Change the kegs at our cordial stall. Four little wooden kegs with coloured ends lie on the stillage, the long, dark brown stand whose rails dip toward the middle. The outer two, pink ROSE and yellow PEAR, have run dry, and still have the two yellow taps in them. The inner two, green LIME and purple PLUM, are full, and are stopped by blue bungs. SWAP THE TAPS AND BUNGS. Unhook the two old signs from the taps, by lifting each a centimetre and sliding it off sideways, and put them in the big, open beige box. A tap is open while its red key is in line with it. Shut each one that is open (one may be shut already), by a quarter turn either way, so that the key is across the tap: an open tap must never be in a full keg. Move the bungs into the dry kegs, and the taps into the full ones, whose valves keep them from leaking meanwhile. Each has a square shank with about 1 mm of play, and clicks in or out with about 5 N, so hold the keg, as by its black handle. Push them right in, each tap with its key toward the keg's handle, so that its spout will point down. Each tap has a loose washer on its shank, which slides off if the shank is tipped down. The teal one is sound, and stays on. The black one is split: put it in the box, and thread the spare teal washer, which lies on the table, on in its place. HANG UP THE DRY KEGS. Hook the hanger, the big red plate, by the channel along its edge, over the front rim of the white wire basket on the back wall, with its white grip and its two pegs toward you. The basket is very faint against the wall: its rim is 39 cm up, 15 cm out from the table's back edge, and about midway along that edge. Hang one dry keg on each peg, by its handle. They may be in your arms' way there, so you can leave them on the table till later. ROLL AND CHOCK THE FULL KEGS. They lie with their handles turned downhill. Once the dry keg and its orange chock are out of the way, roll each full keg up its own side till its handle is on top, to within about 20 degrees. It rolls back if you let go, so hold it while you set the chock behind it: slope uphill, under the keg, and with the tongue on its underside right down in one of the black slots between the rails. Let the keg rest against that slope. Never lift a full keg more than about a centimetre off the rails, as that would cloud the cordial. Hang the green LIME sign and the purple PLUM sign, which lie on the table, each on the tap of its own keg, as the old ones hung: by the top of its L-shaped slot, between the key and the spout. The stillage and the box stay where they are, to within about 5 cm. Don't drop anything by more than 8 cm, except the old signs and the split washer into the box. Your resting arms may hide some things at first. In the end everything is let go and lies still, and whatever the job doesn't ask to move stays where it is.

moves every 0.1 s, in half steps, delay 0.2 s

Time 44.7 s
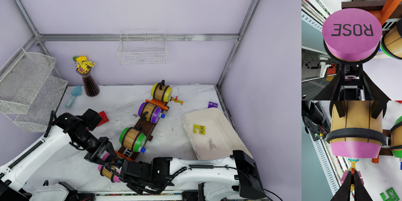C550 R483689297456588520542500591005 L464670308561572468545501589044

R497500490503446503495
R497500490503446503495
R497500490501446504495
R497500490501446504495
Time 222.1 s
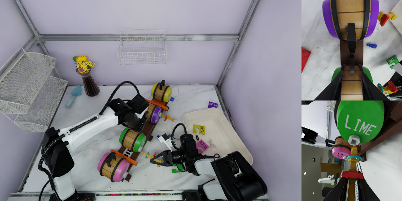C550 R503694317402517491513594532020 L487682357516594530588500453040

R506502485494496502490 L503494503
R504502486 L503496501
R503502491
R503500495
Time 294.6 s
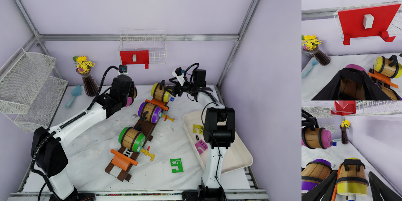C550 R526667417414525545546500589068 L470647403496536593600506502046

L469440540522472491490
L468444531520476491490
L464444531518478492490
L463442533520478491490
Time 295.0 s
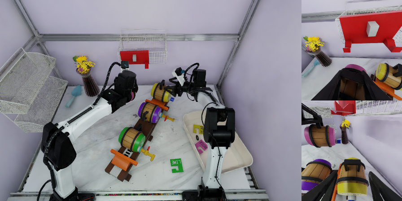C550 R526667417414525545546500589068 L472645408491534594600506507046

L464442533520480491490
L468444530520482491490
L469444529520482491490
L471444528520484491490
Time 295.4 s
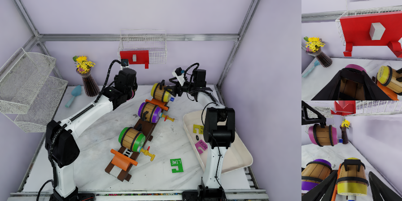C550 R526667417414525545546500589068 L471645412489534593599506510046

L472444524520484491490
L473444519520484491490
L473444515520486491490
L475444513520486491490
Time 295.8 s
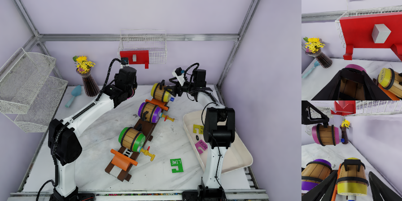C550 R526667417414525545546500589068 L470645414488534593599506511046

L475444513520486491490
L475444513520486491490
L476446510521486493490
L480456509519488494490
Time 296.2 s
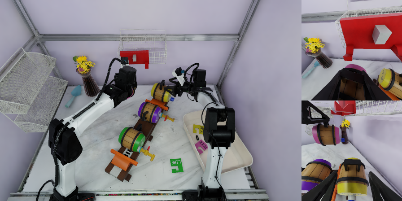C550 R526667417414525545546500589068 L470645415487534593599505511046

L489466506513492494490
L496476501509496495490
L500486500
L502496499
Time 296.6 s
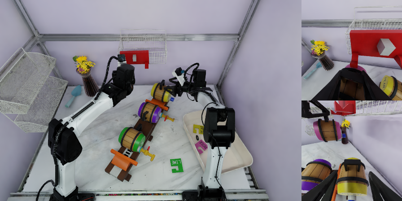C550 R526667417414525545546500589068 L467640416483528594598502517046

hold
L503502497
L503504497
L501504497
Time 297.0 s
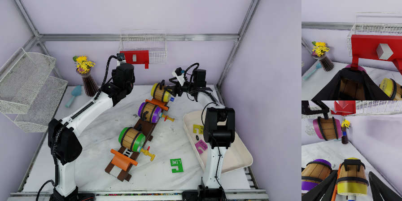C550 R526667417414525545546500589068 L467638416483526595598501518046

L501504497
L501504497
L501504497
L501504497
L502504499
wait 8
L500502506501502502490
L500500513
L501498516503502503490
L501496523505502503490
L502494527508500504490
L506494530509502503490
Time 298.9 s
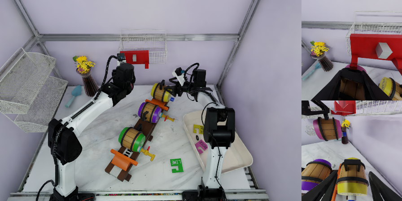C550 R526667417414525545546500589068 L467639417484527595599501517046

L507494529509502501490
L508492525506500500490
L506488519506500500490
L506486517506500500490
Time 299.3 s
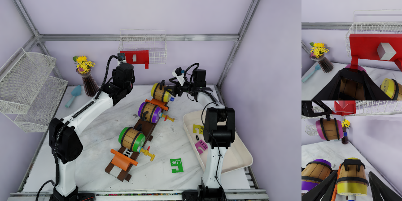C550 R526667417414525545546500589068 L467639419484526595599502516046

L504490513
L504490513
L504492511
L501494510
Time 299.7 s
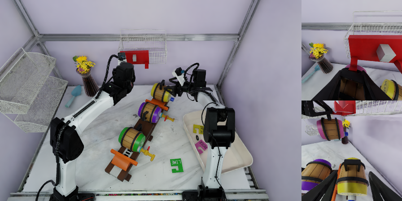C550 R526667417414525545546500589068 L467639419484525595599502516046

L499496504
L499496503
hold
hold
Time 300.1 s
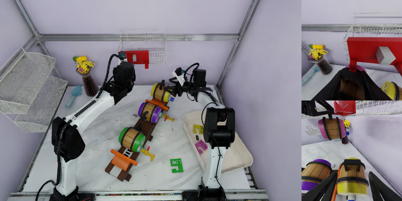C550 R526667417414525545546500589068 L468638421484523596599502516046

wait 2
L499500504
L499498511
L499500517497498499490
L497504518
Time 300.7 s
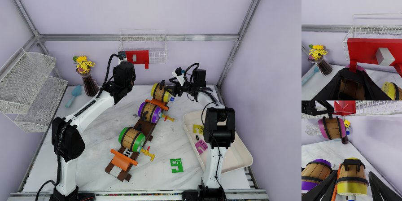C550 R526667417414525545546500589068 L468637421484523596599502516046

L497510518492498501490
L496512514492500501490
L496510514492500501490
L496512512494500500490
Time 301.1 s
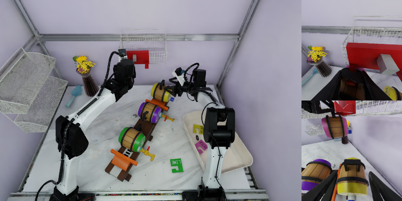C550 R526667417414525545546500589068 L468637425483522596598501517046

L496518508494500500490
L498524507
L498524507
L496530508
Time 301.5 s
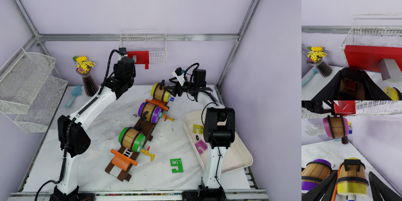C550 R526667417414525545546500589068 L468637426482524595598503517046

L496536508
L496536508
L497532505
L503524501
L504522501
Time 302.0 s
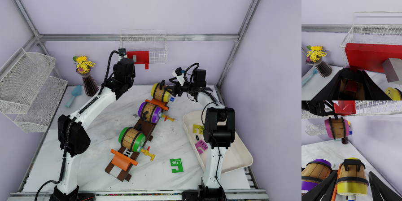C550 R526667417414525545546500589068 L467639427482524595598503518046

L504524499
L506526498
L504524499
L504514499
